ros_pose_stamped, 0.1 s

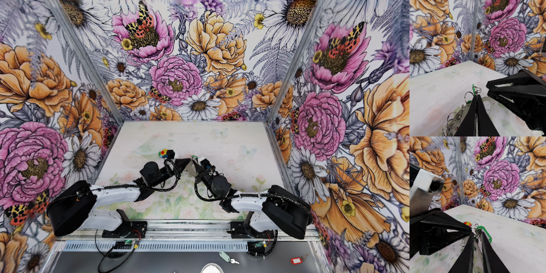R 252 -36 218, 81 58 8, 58 -81 2, 13. L 262 4 209, 58 -81 -3, -80 -58 14, 2. Camera -149 -83 875, 65 1 -76, 0 -100 0
right_pose: {position: {x: 0.2515, y: -0.0359, z: 0.2176}, orientation: {x: -0.643, y: -0.212, z: -0.703, w: 0.219}}
right_gripper: {position: 0.0133}
left_pose: {position: {x: 0.2616, y: 0.0038, z: 0.2089}, orientation: {x: 0.661, y: -0.281, z: 0.594, w: 0.363}}
left_gripper: {position: 0.0018}

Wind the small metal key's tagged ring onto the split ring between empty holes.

right_pose: {position: {x: 0.2516, y: -0.0357, z: 0.2183}, orientation: {x: -0.642, y: -0.213, z: -0.702, w: 0.224}}
right_gripper: {position: 0.0134}
left_pose: {position: {x: 0.2616, y: 0.0037, z: 0.2117}, orientation: {x: 0.656, y: -0.281, z: 0.599, w: 0.363}}
left_gripper: {position: 0.0000}
